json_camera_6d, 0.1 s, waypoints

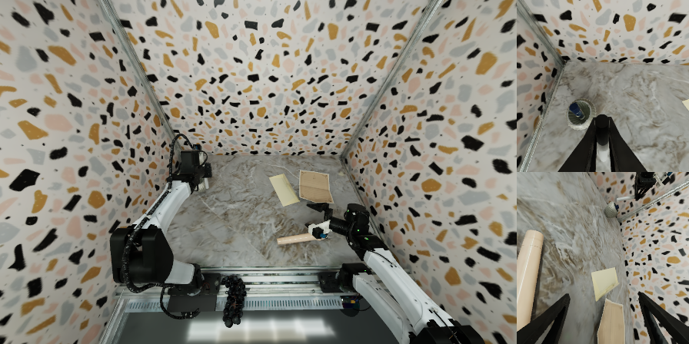R 222 193 681, -77 -15 62, 1 -97 -23, 93. L -266 -24 757, -8 -23 97, 100 -6 7, 15. Camera 794, 1 -64 -77
{"right": {"position": [0.222, 0.193, 0.681], "rotation": [-0.643, 0.176, -0.745, 0.006, -0.972, -0.234], "gripper": 0.093}, "left": {"position": [-0.266, -0.024, 0.757], "rotation": [-0.044, -0.972, -0.231, 0.995, -0.062, 0.072], "gripper": 0.015}}

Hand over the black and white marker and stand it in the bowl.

{"right": {"position": [0.221, 0.189, 0.675], "rotation": [-0.631, 0.187, -0.753, 0.008, -0.969, -0.247], "gripper": 0.094}, "left": {"position": [-0.270, -0.030, 0.756], "rotation": [-0.056, -0.964, -0.261, 0.993, -0.080, 0.083], "gripper": 0.000}}
